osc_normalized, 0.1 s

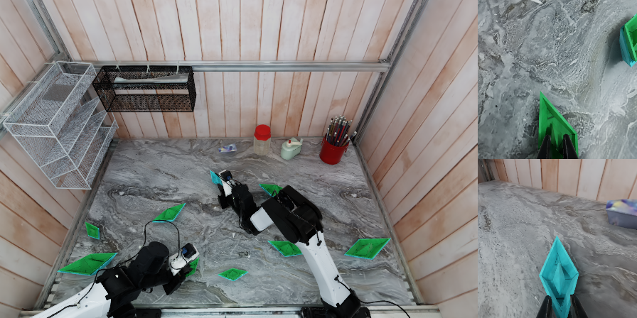R 467 43 29, 82 51 -26, 53 -85 0, 17. L 142 138 35, 38 -56 -73, -84 -55 -1, 7. Camera -141 -28 901, 65 0 -76, -1 -100 -1

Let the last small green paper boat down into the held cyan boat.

[-0.020, 0.005, 0.045, -0.005, 0.001, 0.032, 0.69, 0.000, 0.000, 0.032, -0.010, -0.002, 0.000, 0.91]
